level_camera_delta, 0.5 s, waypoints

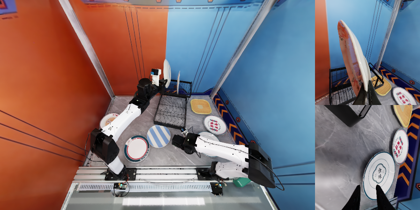R 256 689 243, 45 75 48, 75 -61 24, 27. L 51 369 518, 67 -5 74, 72 -19 -66, 6. Camera 795, 0 76 65, 100 0 0

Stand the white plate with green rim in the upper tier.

R526520464483509479501 L543532557494503507494
